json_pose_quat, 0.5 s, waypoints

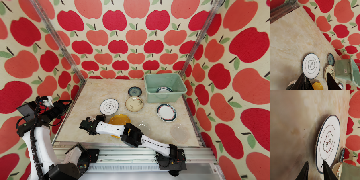R 272 216 35, 80 -1 -61, 60 -16 79, 27. L 263 385 266, 86 -14 -49, 32 -60 73, 40. Camera -53 -54 793, 63 0 -77, 0 -100 0
{"right": {"position": [0.272, 0.216, 0.035], "rotation": [0.291, 0.684, 0.579, 0.336], "gripper": 0.027}, "left": {"position": [0.263, 0.385, 0.266], "rotation": [0.278, 0.789, 0.352, 0.420], "gripper": 0.040}}

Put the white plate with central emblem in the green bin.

{"right": {"position": [0.296, 0.213, 0.019], "rotation": [0.282, 0.685, 0.573, 0.350], "gripper": 0.026}}
